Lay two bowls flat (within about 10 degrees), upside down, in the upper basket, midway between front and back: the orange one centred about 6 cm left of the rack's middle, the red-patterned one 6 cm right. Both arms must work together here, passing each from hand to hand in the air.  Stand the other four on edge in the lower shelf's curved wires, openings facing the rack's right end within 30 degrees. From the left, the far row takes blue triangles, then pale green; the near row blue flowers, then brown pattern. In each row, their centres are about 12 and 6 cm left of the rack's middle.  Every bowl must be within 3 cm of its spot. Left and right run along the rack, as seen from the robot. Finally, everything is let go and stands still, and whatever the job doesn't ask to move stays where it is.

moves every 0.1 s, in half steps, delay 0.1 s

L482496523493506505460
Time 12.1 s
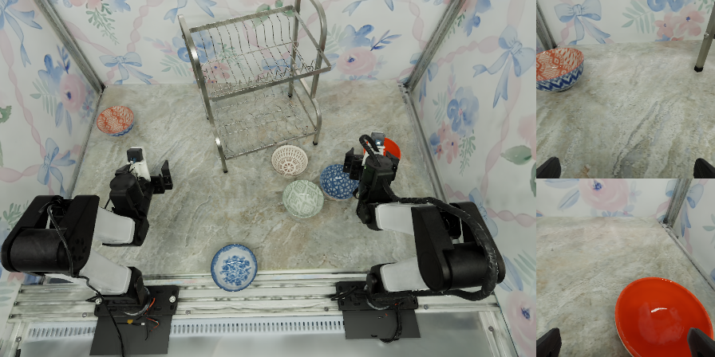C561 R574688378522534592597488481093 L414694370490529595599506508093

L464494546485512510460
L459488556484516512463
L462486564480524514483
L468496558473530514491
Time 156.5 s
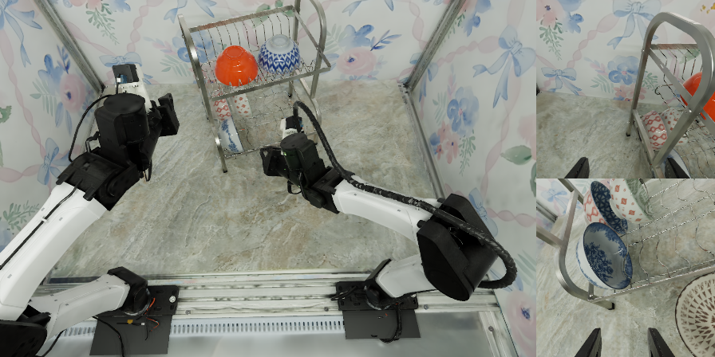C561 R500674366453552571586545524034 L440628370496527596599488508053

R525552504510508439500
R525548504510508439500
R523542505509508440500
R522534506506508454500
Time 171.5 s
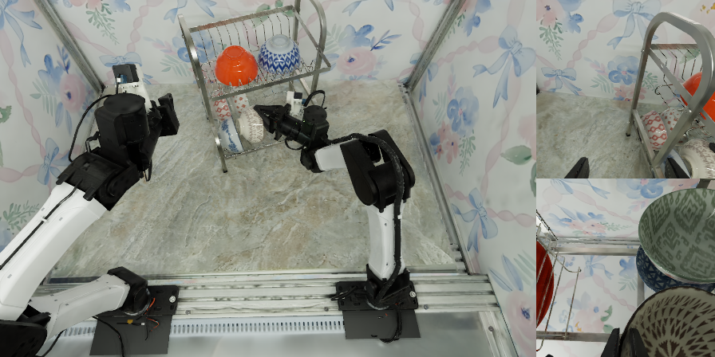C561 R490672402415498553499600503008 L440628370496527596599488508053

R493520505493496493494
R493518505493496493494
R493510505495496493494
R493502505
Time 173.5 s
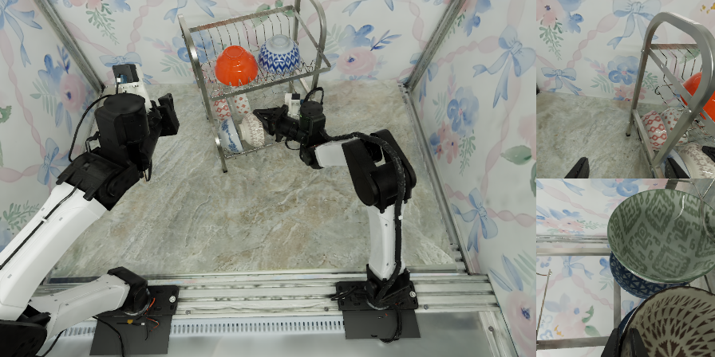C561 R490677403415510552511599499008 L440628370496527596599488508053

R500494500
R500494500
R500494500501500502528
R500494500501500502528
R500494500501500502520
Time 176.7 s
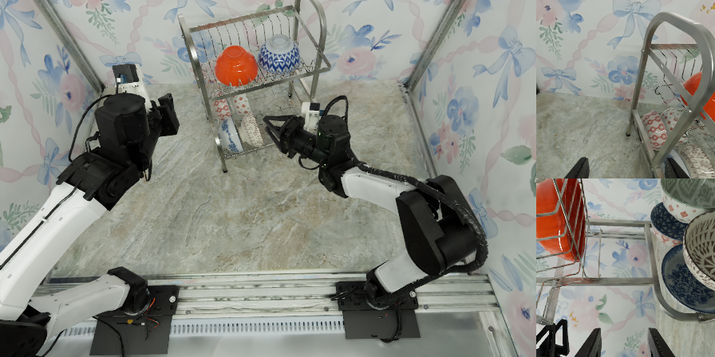C561 R499657377420510559513599500034 L440628370496527596599488508053

R506528488493504500500
R504528495492504499500
R503530498493504497500
R503528498493504497500
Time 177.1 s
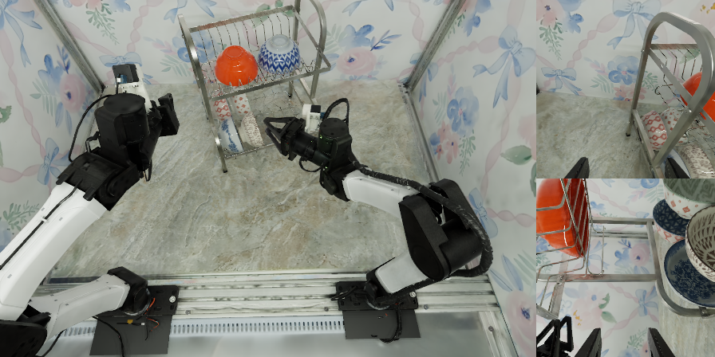C561 R499657376420509559511599499034 L440628370496527596599488508053

R503530498495502496500
R503530498495502496500
R502526499495502496500
R501518502
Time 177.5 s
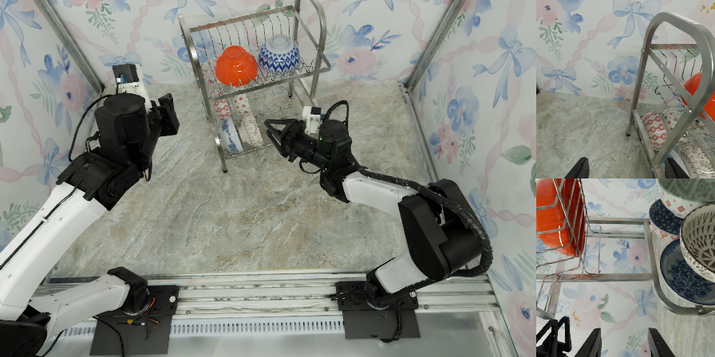C561 R499658375420510559512599498034 L440628370496527596599488508053

R500512503
R500512503
R500512503
R498512501
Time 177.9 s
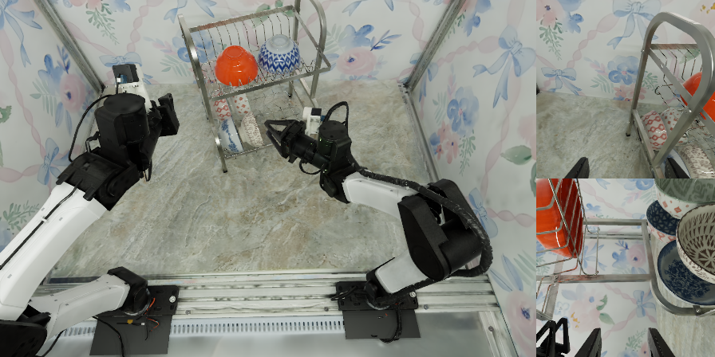C561 R499659375421511560512599498034 L440628370496527596599488508053

R500510500
R500506500
hold
hold
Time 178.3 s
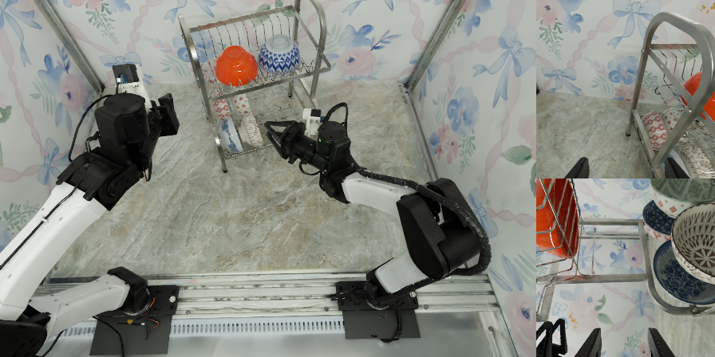C561 R499660375421512560512599497034 L440628370496527596599488508053

hold
hold
hold
hold
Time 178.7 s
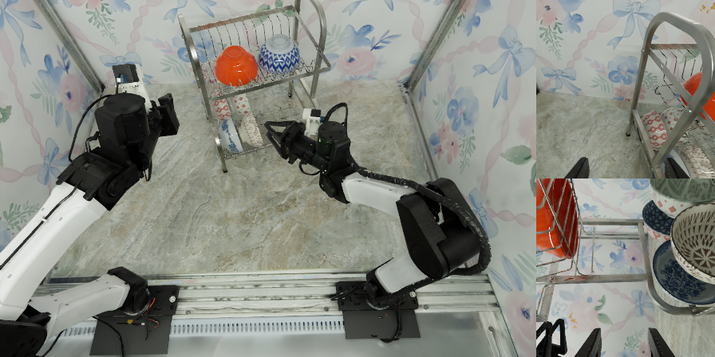C561 R499660375421512560512599497034 L440628370496527596599488508053

hold
hold
hold
hold
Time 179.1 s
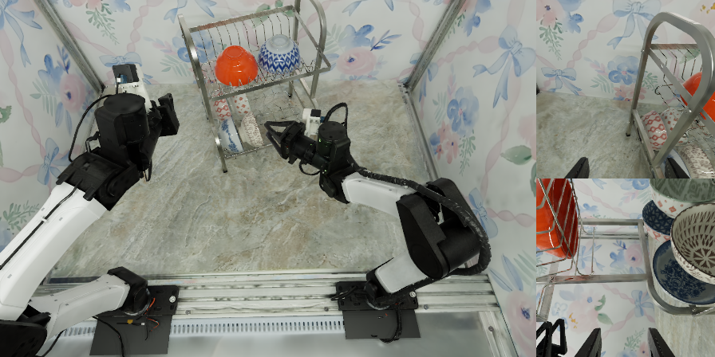C561 R499660375421512560512599497034 L440628370496527596599488508053

hold
hold
hold
hold
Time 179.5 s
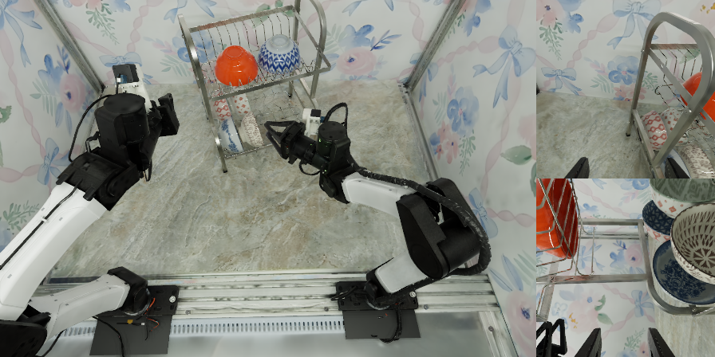C561 R499660375421512560512599497034 L440628370496527596599488508053

done
